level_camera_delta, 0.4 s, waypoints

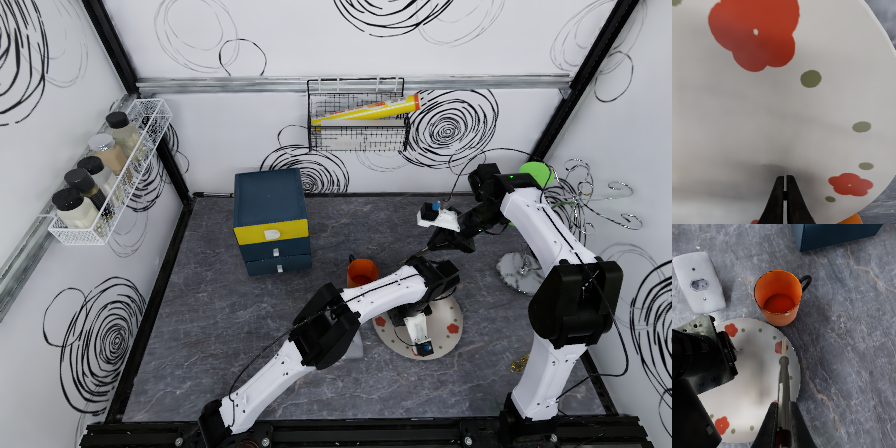R 242 678 503, -59 81 4, 7 0 100, 9. L 175 858 399, -8 99 12, -95 -4 -31, 5. Camera 886, 1 77 64, 100 -1 0

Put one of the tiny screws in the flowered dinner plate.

R500500500500500500491 L503507503501500498495
